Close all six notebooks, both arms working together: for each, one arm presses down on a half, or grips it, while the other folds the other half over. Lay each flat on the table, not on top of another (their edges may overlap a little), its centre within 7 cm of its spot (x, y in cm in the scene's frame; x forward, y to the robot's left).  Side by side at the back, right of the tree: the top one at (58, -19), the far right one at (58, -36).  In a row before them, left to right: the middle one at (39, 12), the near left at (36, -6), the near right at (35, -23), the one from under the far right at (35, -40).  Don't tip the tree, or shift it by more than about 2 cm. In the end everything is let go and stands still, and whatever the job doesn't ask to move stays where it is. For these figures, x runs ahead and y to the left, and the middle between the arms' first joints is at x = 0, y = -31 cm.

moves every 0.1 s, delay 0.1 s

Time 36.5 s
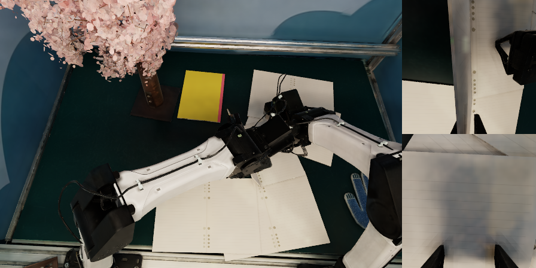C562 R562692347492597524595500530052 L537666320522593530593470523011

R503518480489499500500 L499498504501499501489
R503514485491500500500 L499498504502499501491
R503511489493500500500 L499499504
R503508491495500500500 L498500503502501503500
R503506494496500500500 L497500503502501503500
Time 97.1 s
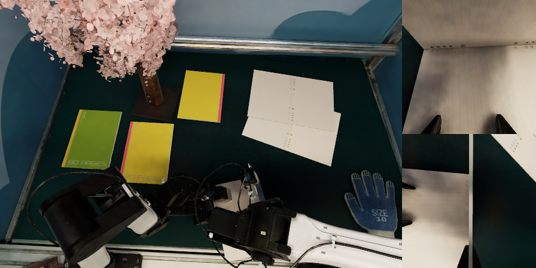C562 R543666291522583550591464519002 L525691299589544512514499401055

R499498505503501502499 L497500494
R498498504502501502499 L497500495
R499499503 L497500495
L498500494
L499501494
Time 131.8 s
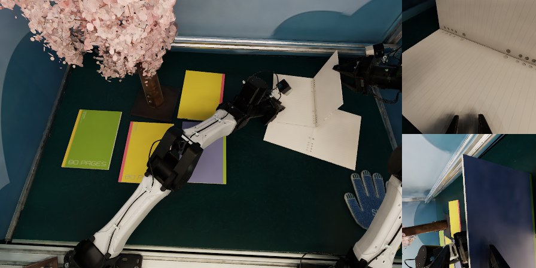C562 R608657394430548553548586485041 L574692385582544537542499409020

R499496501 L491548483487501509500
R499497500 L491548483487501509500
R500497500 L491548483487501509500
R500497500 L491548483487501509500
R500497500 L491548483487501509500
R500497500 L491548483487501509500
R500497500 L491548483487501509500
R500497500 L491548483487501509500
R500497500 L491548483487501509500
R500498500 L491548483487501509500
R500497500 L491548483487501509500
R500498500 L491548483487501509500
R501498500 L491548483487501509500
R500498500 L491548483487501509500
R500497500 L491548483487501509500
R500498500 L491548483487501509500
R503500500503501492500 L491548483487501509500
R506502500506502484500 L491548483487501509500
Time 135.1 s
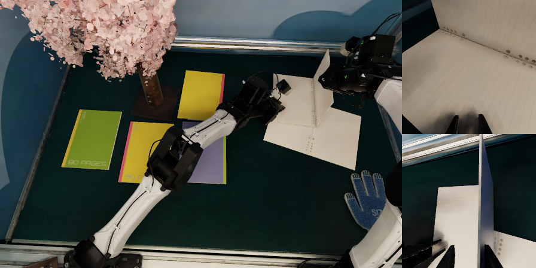C562 R598661388490578562597520490029 L574692385582544537542499409020

R507503497503503471495 L491548483487501509500
R506503497503503471492 L491548483487501509500
R506502496502503471494 L491548483487501509500
R507502496502503474492 L491548483487501509500
R507502497501503477495 L491548483487501509500
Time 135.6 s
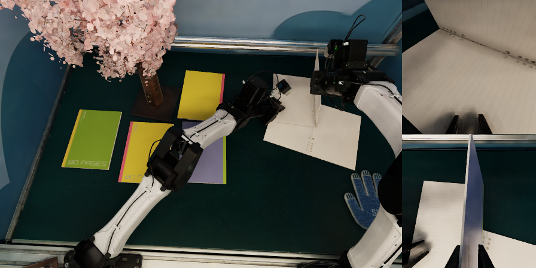C562 R595663387511577563599493492018 L574692385582544537542499409020

R508501497501502483495 L491548483487501509500
R507501498501502487500 L491548483487501509500
R507502497501502491500 L492542486489501508500
R507502497500502494500 L492535489491501507500
R507502497500502495488 L493527492492500505500
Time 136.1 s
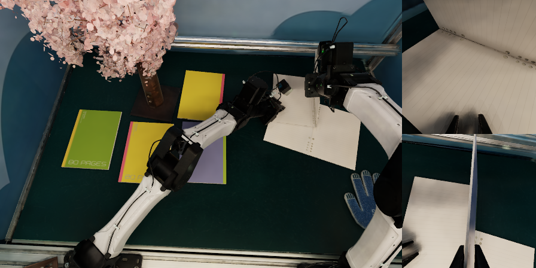C562 R595663386521575563597478493012 L574692385582544537542499409020

R507501498500502496488 L493521494494500504500
R506501498500502496500 L494516496495500503500
R502503497 L494513497495500503500
R502503497 L494511499496499503500
R502503497 L494508499496499503500
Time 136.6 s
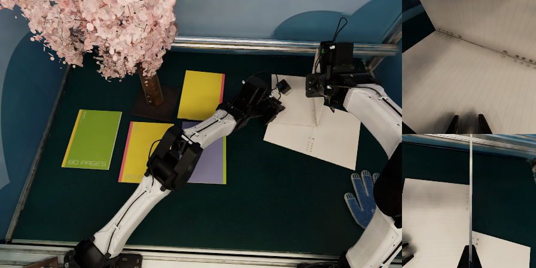C562 R596663387524574563597477491002 L574692384582544537541499409020

R502503497 L495505500497499502500
R502503498 L495503501497499502500
R502503498 L496500501498499501500
R502503498 L497498502
R502503498 L497498501
R502503498 L497498501
R502503498 L497498501
R502503498 L498498501
R502502498 L498498500
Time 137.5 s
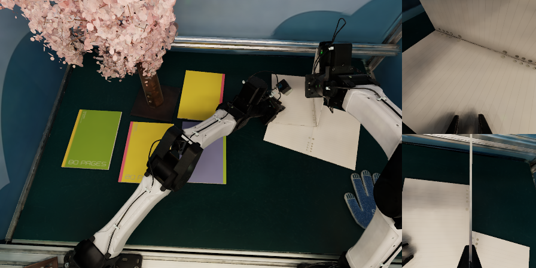C562 R596663386525573564597475491002 L574692384582544537541499409020

R501502498 L498498500
R501502498 L498499501
R501502498 L498498501
R501502498 L498498501
R500502498 L499498501
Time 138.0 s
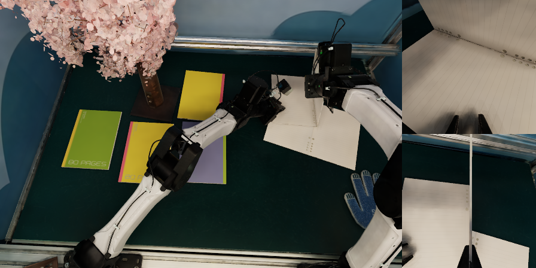C562 R596663386524573564596475492002 L574692384582545536541498409020

R500502498 L499498501
R501502498 L498499501
R501502499 L499499502
R501502499 L499499501
R501502499 L499499501
R501502499 L499499501
hold
R501502499
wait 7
R500499499 L493485501
R500497500 L486472502
R499494500 L481459503
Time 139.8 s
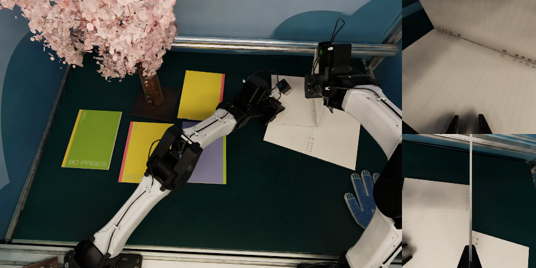C562 R596663386525573563596475492002 L573692383581547535542496409020

R499493501 L485456505503500498500
R498493501500501499499 L484447501505499497500
R497492501500501498499 L485437494508497495500
R496492502 L492432493510498494500
R495491503501501497499 L494429490511498493500
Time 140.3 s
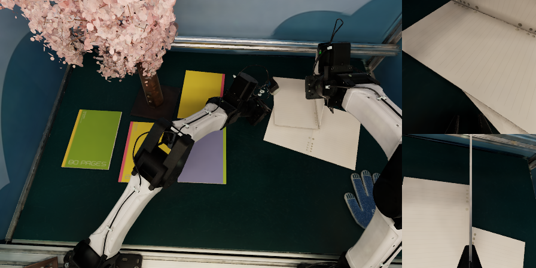C562 R596663384528575560595471491002 L559691379574559533547491412020

R494491504502501497499 L493433488510497493500
R495490505503502497499 L488443481507497495500
R489490506503501496499 L488448480507497496500
R481489507503501495499 L489450480507497496500
R475489509504500494499 L488454478506497497500
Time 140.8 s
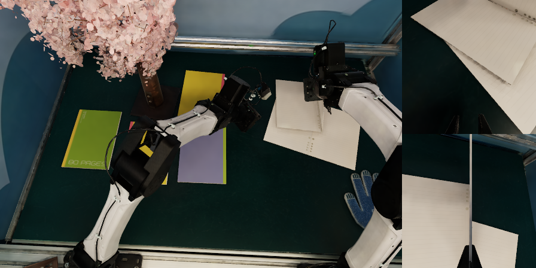C562 R595663381534576556593464491002 L548686369567566534553489416020

R476489513505500496499 L495456486507498496500
R471488516507499496499 L495459486507498496500
R467487518508499496499 L493462484507498497500
R460486518509499495499 L488466477505497498500
R464485519510499497499 L496463484506498497500
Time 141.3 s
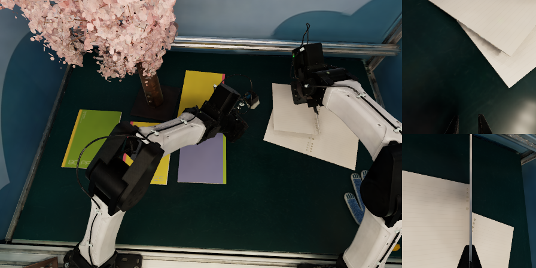C562 R586663380541574553588453496002 L536686357559573533559489420020

R464487519510499498499 L496462486506498497500
R465488519510500498499 L494465485506498497500
R461489519510500498499 L488470478505498499500
R466490518510500499499 L494470484506498498500
R462491517509500500499 L495470486506498498500
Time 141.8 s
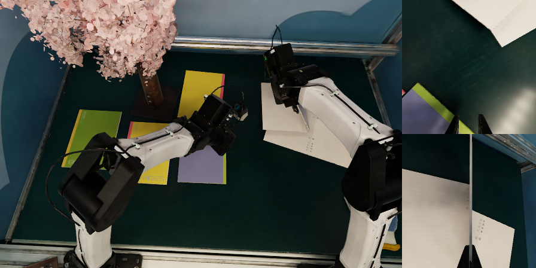C562 R574663381546570555584446499002 L526685346551580532564490424020

R462491517509500501499 L493471485505498498500
R458492518509500501499 L487475479504497500500
R464494515509500502499 L493474486505498499500
R466494513508500503499 L493476486505497499500
R469494513508500504499 L491479486505497500500
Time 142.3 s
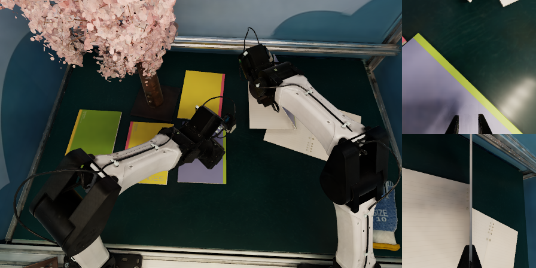C562 R563663382547568556582443501002 L517684336543585530568491427020

R466493516509499504499 L485482480503496502500
R471494516509500504499 L492480487505497500500
R473494515508499505499 L493481489505497500500
R476494514508500506499 L493484490505498501500
R479494515508500506499 L492486489504498501500
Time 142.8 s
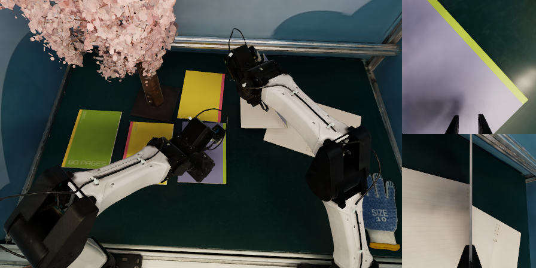C562 R556663383547568556581442502002 L505685325532591528573496431020

R479494515509500506499 L495485492505498500500
R479495515509499506499 L499484496506498499500
R480495514508499506499 L505483502507499497500
R478493517509499506499 L510482504507501495500
R477492519510499507499 L514481504508503494500
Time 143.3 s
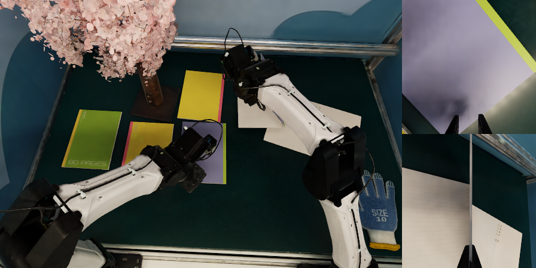C562 R554663384547568557581442502002 L499687319524594526575499434020

R477493518510499507499 L516480505508504493500
R480497516509499507499 L517480508508503492500
R482500515509499506499 L517480511508503492500
R484503515509499506499 L517481511508503492500
R484506515509499506499 L518481511508503492500
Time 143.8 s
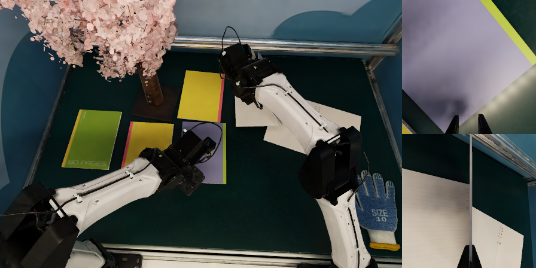C562 R552663385546567558582443502002 L498686318523594526574500433020

R484504514509499506499 L518481511508503492500
R484497514509499507499 L517482511508502492500
R484493515510499507499 L515485511507502494500
R484492515510499507499 L511490509505501496500
R484492514509499507499 L507494506503501497500
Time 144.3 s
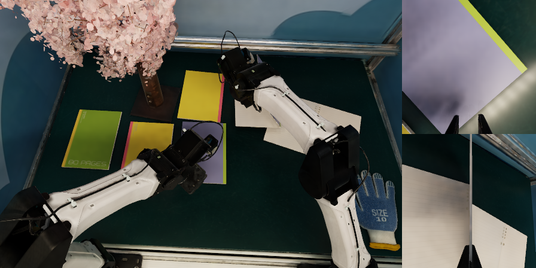C562 R552666385546567558582442502002 L501683319528591530574500432020

R485491514509499506499 L505495505
R486492513508499506499 L503496504
R487492512508499506499 L502497502
R491494510506500505499 L501498501
R494495508504500503499
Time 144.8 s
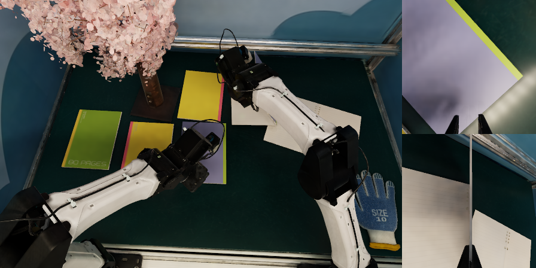C562 R549665387543565562584445499002 L503682321530590532573500432020

R497497505502500502499
R498500503
R500504500
R500505500
R500504500
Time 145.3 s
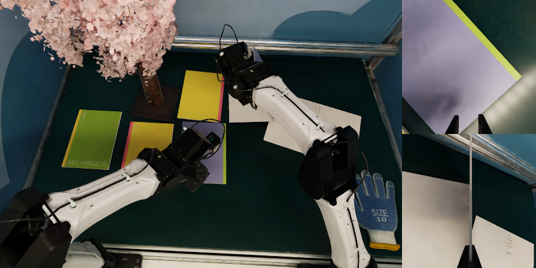C562 R548663388542564564585447498002 L503681320531590532573499431020

R500503499
hold
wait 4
R501508499
R501516499
R501516499500500500514
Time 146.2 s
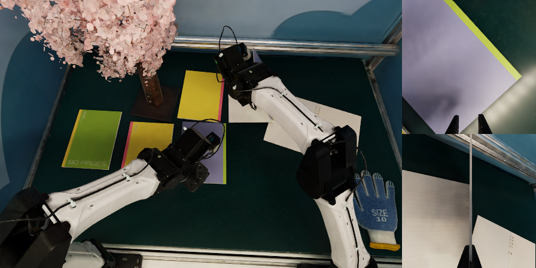C562 R548666389542565563585447498002 L503681320531590532573499431020

R501511499500500500510
R501504499500500500507
R502502498
R502502497
R502503497
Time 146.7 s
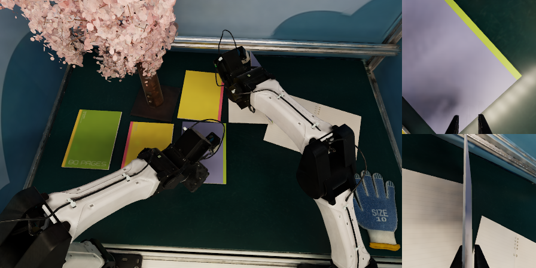C562 R548668389542565564585447498012 L503682320531590532573499431020

R502501497
R496502498500500502505
R490503499501500504505
R482511500501500507517
R475519500500500509515
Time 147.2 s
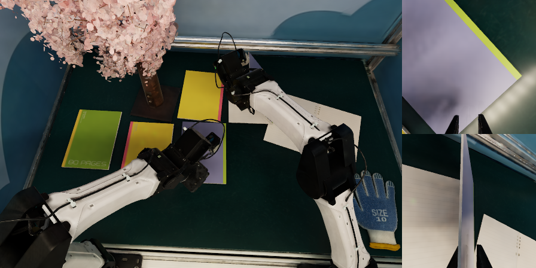C562 R547670388541565563585448498020 L503682320531590532573499431020

R472526500500500510525
R472531501499500510517
R480527502499500508509
R484523503500501507508
R486519504500501507508
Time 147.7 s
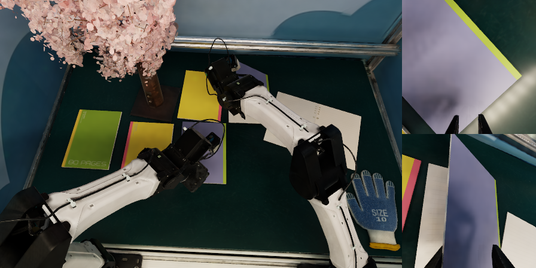C562 R539677387534569564590457498051 L503682320531590532573499431020

R487519504500501506500
R484511503500500504500
R481500503
R484496502
R491499500
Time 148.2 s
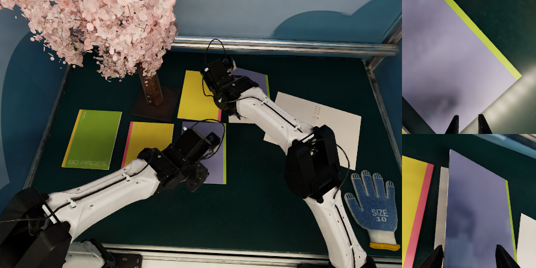C562 R533676389530569566593463497055 L503682320531590532573499431020

R499508497497501499500
R502511497496501498500
R501510499497501498500
R500511500
R500511499
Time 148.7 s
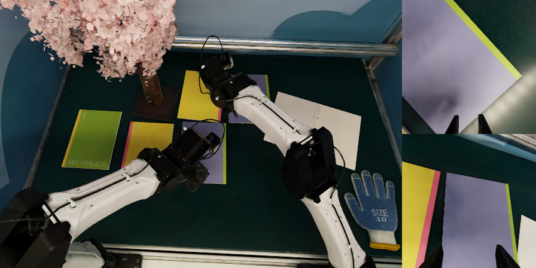C562 R532676389530570565593463497055 L503682320531590532573499431020

R501508498
R501502499
R500497501
R499496502
R499496502
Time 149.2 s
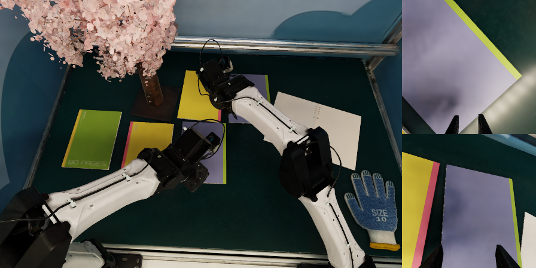C562 R533679388531571563592462497055 L503682320531590532573499431020

R500498501
hold
R501502499
hold
hold
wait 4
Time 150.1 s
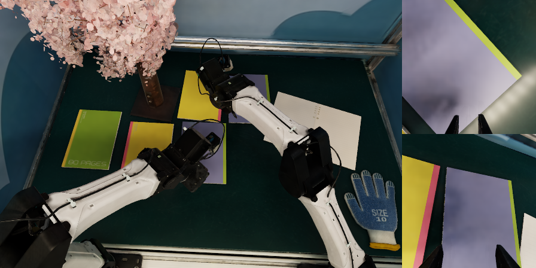C562 R533679388531571563592462497055 L503682320531590532573499431020

R500498501
R499497501
R500497501
R500497501
R509500499495498500500 L511496500499505496508
R519503496489497499500 L522492500498511492508
R528501495486497499500 L533489509499512490513
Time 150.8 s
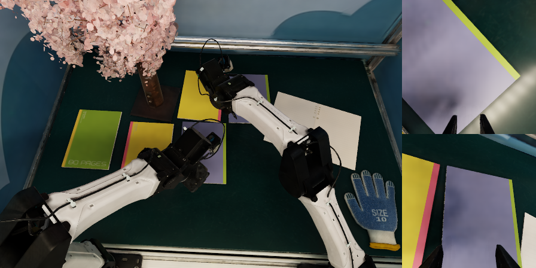C562 R533679388531572562592462499055 L505680320534589530571497429028

R538498496485498499500 L539490517500512489509
R540492497486499501500 L539493523501510490505
R540487496487499502496 L538495527503508490507
R538483494488498504500 L537495530504507490507
R537478494489498505500 L537495532504506491500
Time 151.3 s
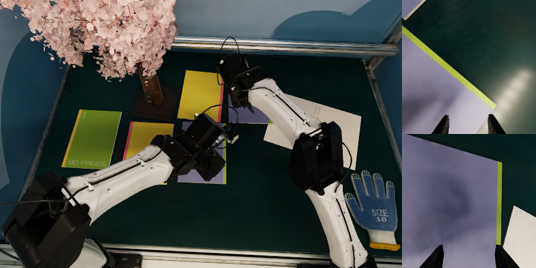C562 R550683388534581548592460503051 L519676328547584527561490421043

R526478494492498505500 L528497525503504493500
R527481492492499505500 L527498525503504493506
R529484490491499505500 L528499527503504493506
R535485488490499506500 L534500533504505492500
R526484490492499505500 L525501525503504494500
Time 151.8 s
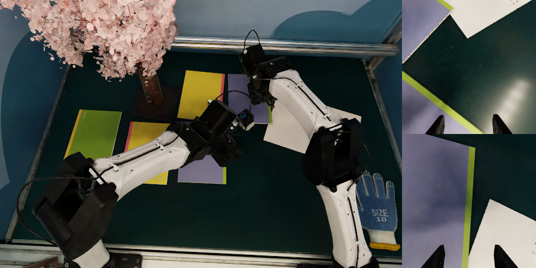C562 R562681387532586540593464504051 L530674336554579527557489419048

R529483489492500506495 L525501524504504494505
R528484487492499507495 L527501526504504494505
R533483484491499508500 L534500534505504492500
R524482486493499507500 L525502526503504494500
R526483486493500507500 L524503524503504494500
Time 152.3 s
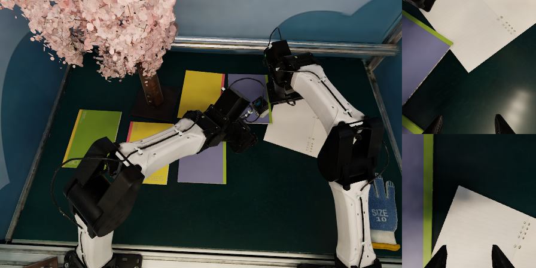C562 R578680384529591529595469502047 L543673347562573529552489416053

R526486483492500508500 L526503526504504494500
R531487479491500509500 L533503533505505493500
R522486482493499508500 L524506525504504494500
R524485481494500509495 L524506524504504494500
R523485479494499510495 L525505526505504494500
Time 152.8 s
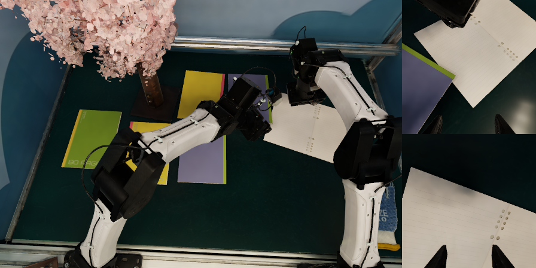C562 R589680380525595521597474500046 L552672355567568529549489413053

R527487475492500511500 L533502534507505492500
R520486480494499509500 L525504526505504493500
R521487479495500510500 L524508525506504493500
R520489475494500511500 L526509527507505492500
R523489471493500513500 L533507534510505490500
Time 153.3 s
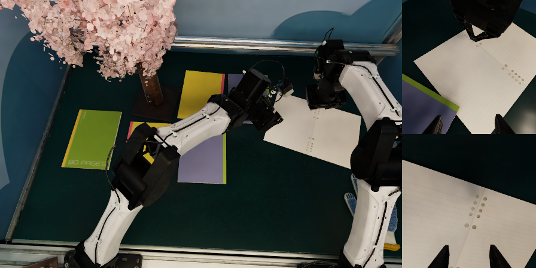C562 R601680373517598512599483498042 L564671365574560531544492411053

R517487478496500511500 L525508527508504492500
R519488475496501512500 L521516524507504493500
R519489471496501514500 L521522523508504492500
R520489469496501515500 L524525527509504491500
R524490468497502516500 L518535522506503494500
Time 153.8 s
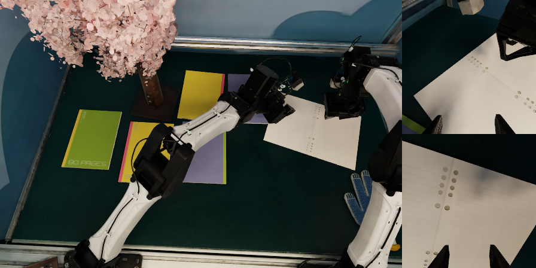C562 R612681366508599506599492493042 L574673374580550533540496408053

R525491468499503516500 L512539518504502497500
R520492471500503516500 L506536513502501498500
R516498473502503515500 L503531510502501498500
R513504476503503514500 L501529507502500498500
R508506479503502512500 L500525506502500498500
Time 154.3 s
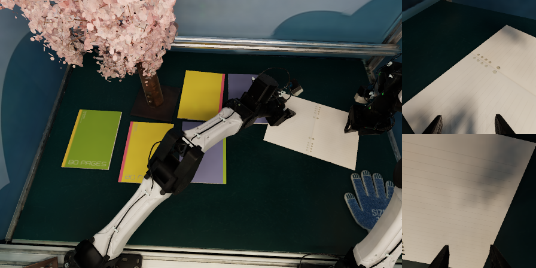C562 R626684352494600502598506482042 L578686378582547533539497408053

R506507478501503510500 L500523505
R504507476499504509500 L499524503
R501502479498503507500 L498524502
R498495487500501506500 L497534497497501502500
R495489496502499505500 L496543493495501504500
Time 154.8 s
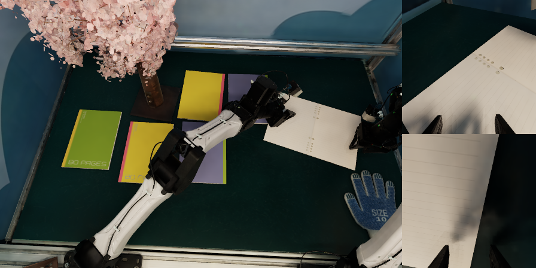C562 R630692343488599498596511475042 L579687379583545534539498408053

R492488498503499505500 L496545492494501505500
R492488498502499505500 L496547490493502505500
R492488498502499505500 L495546489493502506500
R492488498502499505500 L495544488493502506500
R493489497502499504500 L496542488493502505500
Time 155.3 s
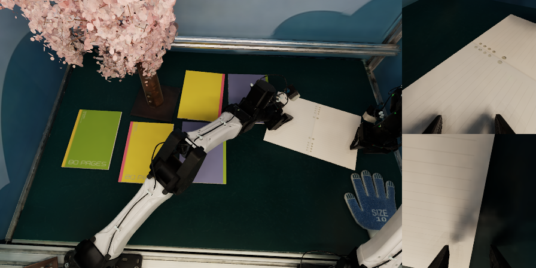C562 R630691344487599500596513476042 L578692378582548533539497408053

R495492497501499503500 L495543488493502506500
R497497496 L494546487492501506500
R498501496 L494548486491501507500
R499503497 L493551486491501507500
R500503499 L492552486490501507500
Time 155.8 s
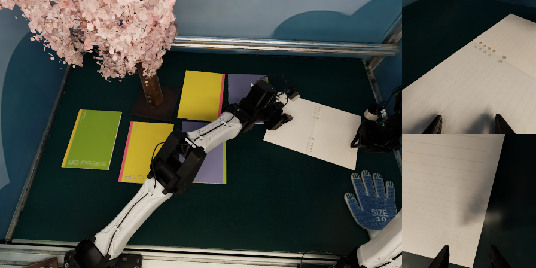C562 R628688343484599501596516477042 L578692378582548533539497408053

R500502500 L492551486491501507500
R501502500 L492551486491501507500
L492551486491501507500
L492551486490501507500
L492552486490501507500
L492550486490501507500
L492549486490501508500
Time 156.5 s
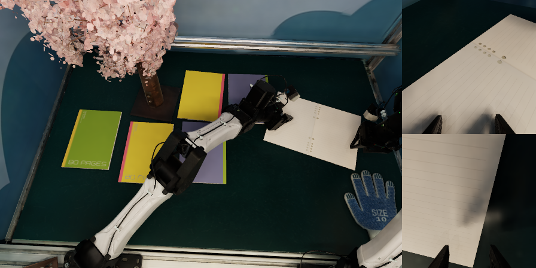C562 R628688343484599501596516477042 L579692378582547533538498408053

L491550486490501508500
L491549486490501508500
L491549486490501508500
L491549486489501508500
L491549486489501508500
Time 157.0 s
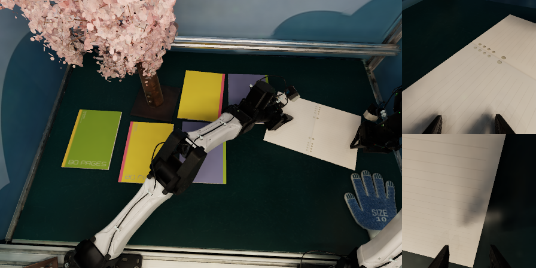C562 R628688343484599501596516477042 L579692378582546533538498407053

L491549486489501508500
L491549486489501508500
L491549486489500508500
L491549486489501508500
R501508500 L491549486489501508500
R502514500 L491549486489500508500
R501517500 L491549486489500508500
R501517501 L491549486489501508500
R495520499497498501500 L491549486489500508500
R491521496495498502500 L491549486489500508500
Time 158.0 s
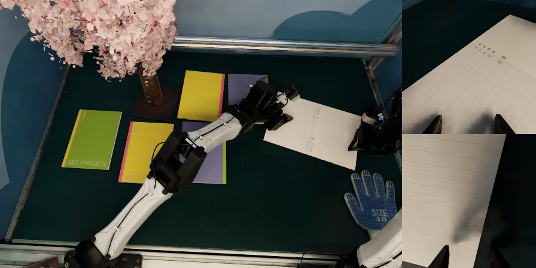C562 R628693342484599500596516476042 L579692378582546533538498407053

R490518496495498502500 L491549486489500508500
R486518497495498504500 L491549486489500508500
R481517498496497505500 L491549486489500508500
R479517498496497505500 L491549486489500508500
R476517499496497506500 L491549486489500508500
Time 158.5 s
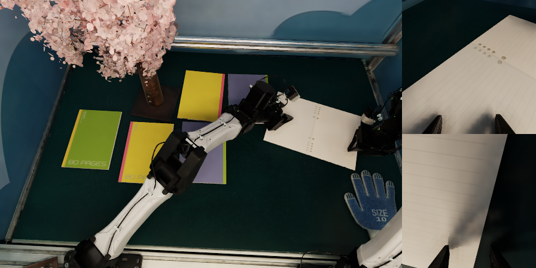C562 R628693342484599500596515477042 L579692378583546533538498407053

R474517500496498507500 L491549486489500508500
R471516501497498509500 L491549486489500508500
R470516501497498509500 L491549486488500508500
R472514501498498510500 L491549486488500509500
R475511502499499509500 L491549486488500509500
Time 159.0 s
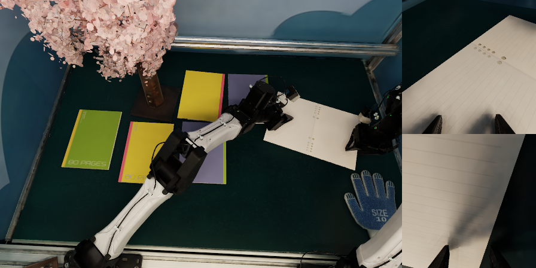C562 R626693343485599499597514478042 L579692378583546533538499407053

R476510502499499509500 L491549486489500508500
R476510502499499509500 L491548486489500508500
R476510502499499509500 L491548486489500508500
R476510502499499509500 L491549486488500509500
R476510502499498509500 L491549486488500509500
R476510502499498509500 L491549486488500509500
R476510502499498509500 L491548486489500508500
R476510502499499509500 L491548486489500508500
R476510501499499509500 L491548486489500508500
R476510501499499509500 L491549486488500509500
R478500506502499510500 L491549486488500509500
R480490510504499510500 L491549486488500509500
R481485513509499509500 L491548486489500508500
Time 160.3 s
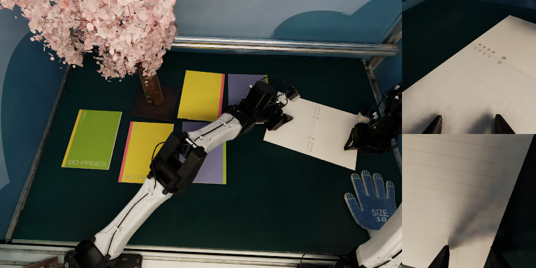C562 R626693343484599500596516478042 L579692378583546533538499407053

R483481516514500507500 L491548486489500508500
R482476516521502506500 L491548486489500508500
R482470516527503504500 L491549486488500509500
R481466514526507505500 L491549486488500509500
R481465514525511506500 L491547486489500508500
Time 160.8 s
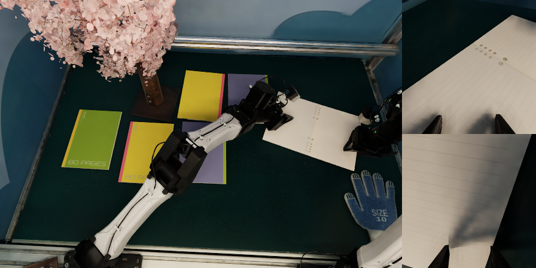C562 R624691342486598511596517477042 L579692379583545533538499407053

R480467512517514508500 L491546486489500508500
R479471507510516510500 L491546486489500508500
R478467509506512511500 L491546486488500509500
R477464508505509512500 L491546486488500509500
R472460514507503509500 L491546486488500509500
